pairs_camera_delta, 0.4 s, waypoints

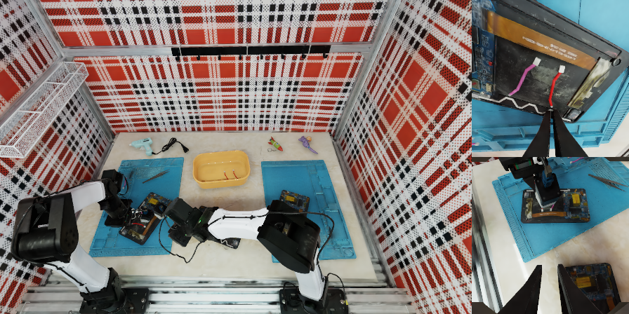R -206 251 828, -55 30 78, 43 -70 57, 23. L -415 250 914, 1 64 77, -6 77 -64, 3. Camera 873, -2 -65 -76

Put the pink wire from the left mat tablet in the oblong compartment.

R: position x=+0 y=+0 z=+0 rotation rx=+0.0 ry=+0.0 rz=+0.0 grip=-1 | L: position x=+0 y=-26 z=-31 rotation rx=+7.1 ry=-0.4 rz=+1.5 grip=+1
